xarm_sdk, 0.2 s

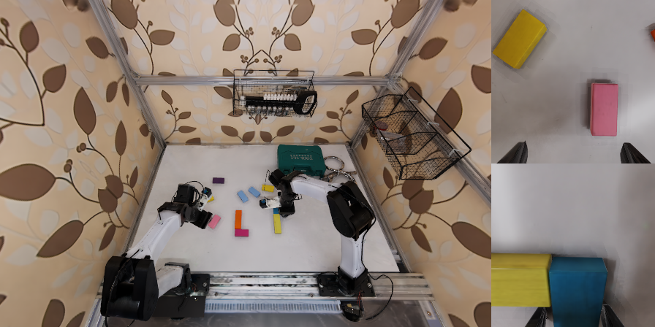R 301 -109 15, -1 -2 -100, 100 -1 -1, 41. L 249 255 75, 36 -20 -91, -48 -88 0, 72. Camera -127 59 889, 63 1 -77, 1 -100 -1
right.set_servo_cartesian([301.5, -108.8, 14.7, -179.4, 1.1, 89.7])
right.set_gripper_position(374)
left.set_servo_cartesian([249.5, 255.1, 75.3, 179.7, -24.2, -28.7])
left.set_gripper_position(664)

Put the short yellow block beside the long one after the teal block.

right.set_servo_cartesian([305.2, -107.7, 49.3, -180.0, 0.2, 89.1])
right.set_gripper_position(377)
left.set_servo_cartesian([249.4, 255.2, 75.2, 179.7, -24.3, -28.7])
